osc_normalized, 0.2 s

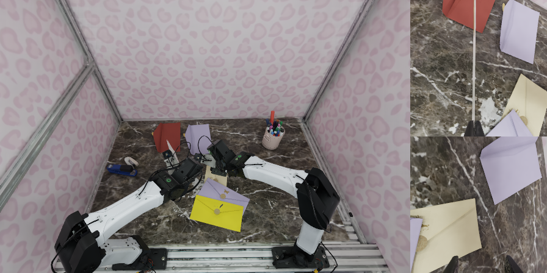R 363 4 128, 59 22 -78, 80 -25 54, 41. L 284 160 167, 69 11 -72, 37 -90 22, 2. Camera -114 55 890, 63 0 -77, -1 -100 0

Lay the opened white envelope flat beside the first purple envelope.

[0.000, 0.000, 0.000, 0.000, 0.000, 0.000, 0.09, 0.000, 0.002, -0.001, 0.008, -0.005, -0.001, 1.00]
